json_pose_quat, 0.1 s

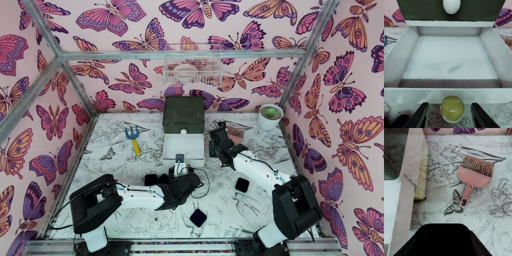R 388 -167 153, 68 -2 -74, -2 -100 1, 56. L 311 4 110, 91 -3 -41, -2 -100 2, 51. Camera -119 -44 907, 64 0 -77, -1 -100 -1
{"right": {"position": [0.388, -0.167, 0.153], "rotation": [0.009, 0.932, -0.009, 0.363], "gripper": 0.056}, "left": {"position": [0.311, 0.004, 0.110], "rotation": [0.014, 0.840, -0.005, 0.542], "gripper": 0.051}}

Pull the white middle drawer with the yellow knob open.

{"right": {"position": [0.398, -0.114, 0.161], "rotation": [0.015, 0.930, -0.025, 0.367], "gripper": 0.015}, "left": {"position": [0.288, 0.013, 0.115], "rotation": [-0.003, 0.843, -0.005, 0.538], "gripper": 0.052}}
